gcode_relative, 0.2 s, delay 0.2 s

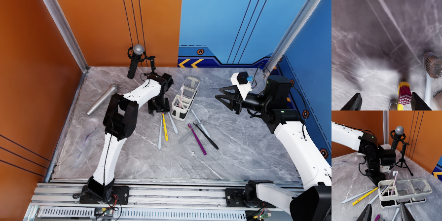R 328 -158 299, 50 82 -27, 86 -51 0, 34. L 406 91 23, 0 0 -100, 16 -99 0, 61. Camera -98 44 849, 53 1 -85, 2 -100 0

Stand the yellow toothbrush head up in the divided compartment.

T1 G91 G1 X0.0 Y0.0 Z0.0 A0.0 B0.0 C0.0 S34.0
T2 G91 G1 X-1.0 Y0.5 Z0.1 A0.0 B0.3 C-0.2 S26.6
